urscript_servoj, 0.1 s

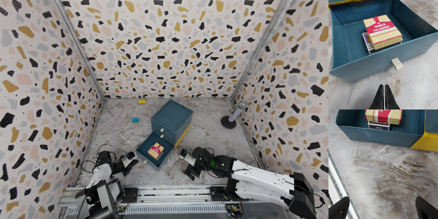R joints 59 57 33 -31 -1 0, 133 -77 96, 29 49 -82, 87 -50 0, 94. L joints 25 59 12 -36 58 82, 166 223 46, 43 -75 -51, -86 -50 1, 5. Camera -121 67 885, 64 -2 -77, -1 -100 1
servoj([1.0311, 1.0020, 0.5825, -0.5453, -0.0256, -0.0019]) # right
rq_move(2) # right
servoj([0.4426, 1.0310, 0.2037, -0.6286, 1.0119, 1.4392]) # left
rq_move(242) # left

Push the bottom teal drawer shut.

rq_move(0) # right
servoj([0.4509, 1.0365, 0.2011, -0.6710, 1.0712, 1.4937]) # left
rq_move(244) # left
